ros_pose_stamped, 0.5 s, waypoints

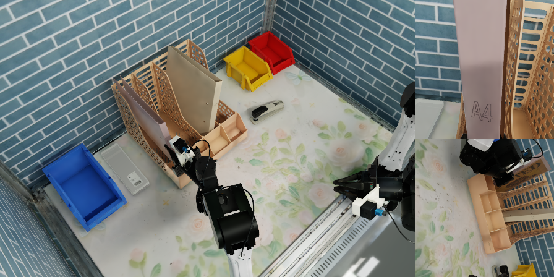R 43 -55 280, 78 52 -35, 53 -24 82, 13. L 495 159 168, 100 2 0, 2 -99 11, 17. Camera -40 461 1124, 42 -36 -84, -66 -75 -1
right_pose: {position: {x: 0.0434, y: -0.0555, z: 0.2801}, orientation: {x: 0.560, y: 0.603, z: 0.553, w: 0.133}}
right_gripper: {position: 0.0131}
left_pose: {position: {x: 0.4948, y: 0.1593, z: 0.1683}, orientation: {x: 0.705, y: 0.047, z: 0.707, w: 0.034}}
left_gripper: {position: 0.0175}

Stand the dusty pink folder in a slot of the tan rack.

right_pose: {position: {x: 0.0434, y: -0.0555, z: 0.2800}, orientation: {x: 0.559, y: 0.603, z: 0.553, w: 0.133}}
right_gripper: {position: 0.0128}
left_pose: {position: {x: 0.4903, y: 0.1599, z: 0.1707}, orientation: {x: 0.704, y: 0.050, z: 0.708, w: 0.034}}
left_gripper: {position: 0.0391}
